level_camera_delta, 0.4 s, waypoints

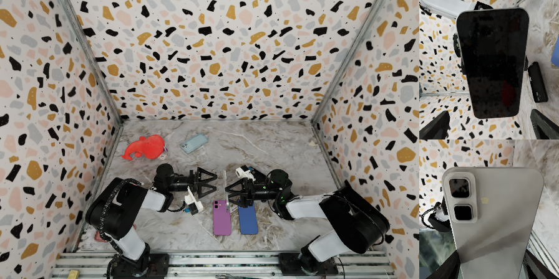R 74 718 338, -100 5 -4, 5 100 -3, 71. L 19 712 378, 100 0 2, 0 100 1, 93. Camera 893, 1 77 64, 100 -1 0

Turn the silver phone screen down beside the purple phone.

R492505497502500481489 L473497485470486502501
